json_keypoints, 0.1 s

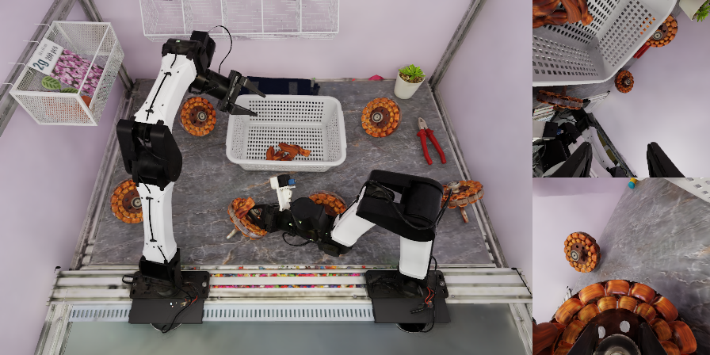R 184 91 76, 42 87 -27, 44 -45 -78, 31. L 403 77 255, -7 -86 -51, 65 -43 63, 44. Camera -189 42 872, 51 1 -86, 0 -100 -2
{"right": {"points": [133.9, -12.8, 107.6, 173.4, 102.6, 95.6, 195.4, 79.9, 56.1]}, "left": {"points": [411.5, 180.4, 315.8, 423.7, 63.8, 275.1, 382.3, 90.9, 234.9]}}

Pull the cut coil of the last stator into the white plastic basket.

{"right": {"points": [137.8, -0.4, 143.3, 183.9, 108.5, 120.2, 192.9, 99.5, 104.6]}, "left": {"points": [411.6, 180.4, 315.7, 423.6, 63.9, 274.7, 382.6, 90.7, 235.0]}}
